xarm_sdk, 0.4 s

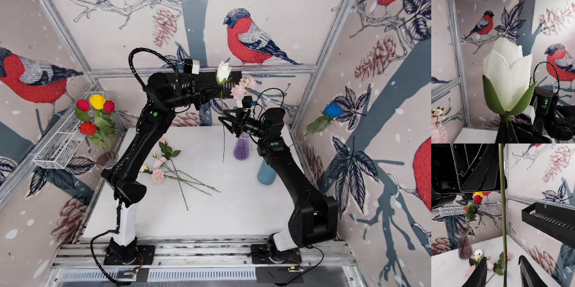R 392 -97 422, 44 89 10, 90 -44 -1, 38. L 394 -80 540, 10 -98 19, -100 -10 -1, 0. Camera -120 -74 871, 64 1 -77, -1 -100 -2
right.set_servo_cartesian([392.2, -97.3, 421.8, -6.8, -84.3, -109.7])
right.set_gripper_position(348)
left.set_servo_cartesian([394.5, -79.9, 540.1, -2.1, -79.2, 97.7])
left.set_gripper_position(0)

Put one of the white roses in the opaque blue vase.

right.set_servo_cartesian([397.0, -94.2, 422.8, -3.7, -84.1, -114.0])
right.set_gripper_position(358)
left.set_servo_cartesian([394.4, -79.9, 540.2, -2.0, -79.2, 97.7])
